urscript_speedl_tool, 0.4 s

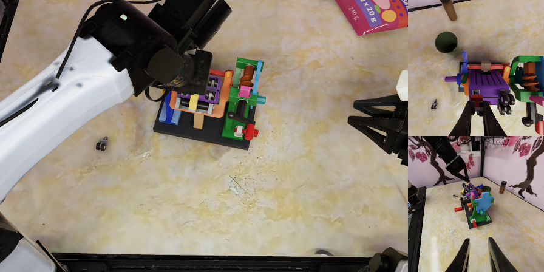R 245 477 249, -84 30 45, 47 0 88, 29. L -38 494 341, 9 86 50, 98 2 -21, 16. Camera 712, -1 91 41, 100 1 0

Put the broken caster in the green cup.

speedl(in_tool([0.000, 0.000, 0.000, 0.00, 0.00, 0.00]), a=5) # right
rq_move(173) # right
speedl(in_tool([-0.007, -0.005, -0.020, 0.03, -0.02, 0.00]), a=5) # left
rq_move(255) # left
